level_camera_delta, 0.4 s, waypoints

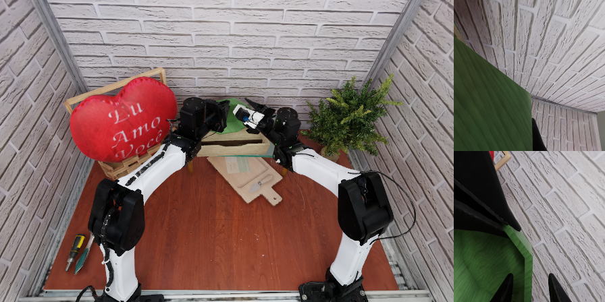R 82 565 662, -60 -3 80, 50 -80 34, 36. L 19 550 652, 54 9 84, -17 -96 21, 6. Camera 883, 3 77 63, 100 -4 0

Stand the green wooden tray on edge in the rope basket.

R498504502498500501499 L500500500500500500494
